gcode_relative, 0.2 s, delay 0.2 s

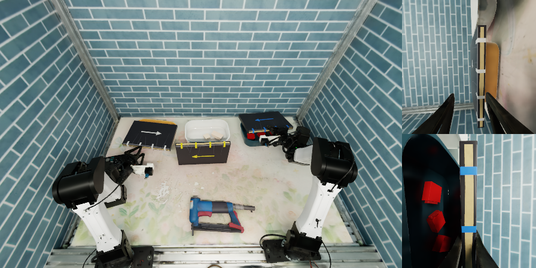R 533 -353 99, 89 41 -21, 22 1 97, 18. L 407 296 106, 90 -44 -8, -8 1 -100, 54. Camera -74 39 800, 64 -3 -77, -5 -100 1

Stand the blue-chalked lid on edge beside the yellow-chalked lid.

T1 G91 G1 X-0.4 Y-0.2 Z9.6 A-0.4 B-1.3 C0.1 S0.0
T2 G91 G1 X0.0 Y0.0 Z0.0 A0.0 B0.0 C0.0 S53.7
